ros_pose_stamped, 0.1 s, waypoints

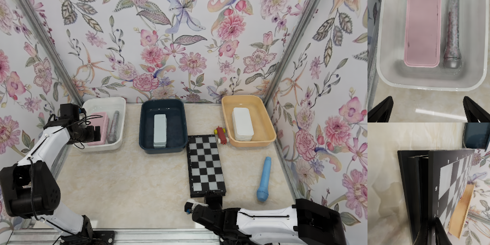R 171 -179 40, 84 7 -54, 54 4 84, 9. L 395 369 151, 47 8 -88, 16 -99 0, 92. Camera -138 -58 888, 64 -1 -77, -1 -100 1
right_pose: {position: {x: 0.1713, y: -0.1786, z: 0.0401}, orientation: {x: 0.595, y: 0.646, z: 0.351, w: 0.323}}
right_gripper: {position: 0.0094}
left_pose: {position: {x: 0.3947, y: 0.3689, z: 0.1512}, orientation: {x: -0.966, y: -0.077, z: -0.247, w: 0.021}}
left_gripper: {position: 0.0923}

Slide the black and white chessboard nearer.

right_pose: {position: {x: 0.1584, y: -0.1845, z: 0.0413}, orientation: {x: 0.596, y: 0.645, z: 0.347, w: 0.330}}
right_gripper: {position: 0.0000}
left_pose: {position: {x: 0.3948, y: 0.3691, z: 0.1507}, orientation: {x: -0.967, y: -0.074, z: -0.244, w: 0.019}}
left_gripper: {position: 0.0936}
